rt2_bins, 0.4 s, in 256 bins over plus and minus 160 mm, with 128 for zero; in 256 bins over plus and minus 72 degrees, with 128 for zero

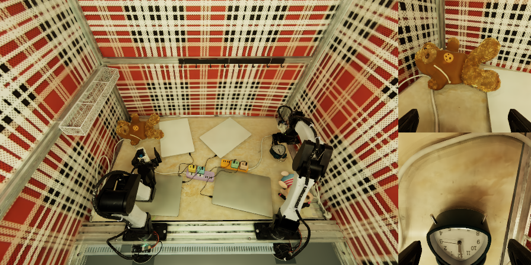R 451 -449 82, 19 -3 -98, 4 -100 4, 93. L 356 344 138, 95 30 -5, 30 -95 7, 93. Camera -123 57 890, 63 0 -77, -1 -100 0

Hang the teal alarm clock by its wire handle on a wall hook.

0 128 128 129 128 127 128 0 128 128 128 128 128 128 0
